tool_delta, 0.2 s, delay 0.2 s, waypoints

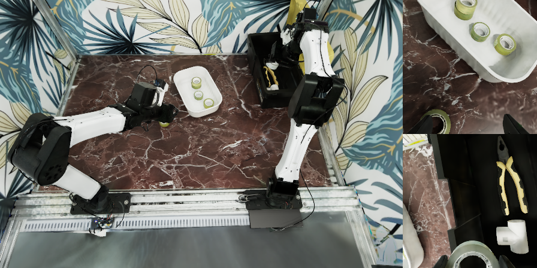R 297 659 685, -24 88 40, 95 29 -8, 45. L -120 739 506, 44 70 57, 89 -24 -39, 67. Camera 842, 1 88 47, 100 -1 0

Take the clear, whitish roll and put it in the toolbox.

R506525548489507485488 L493484496507494509501
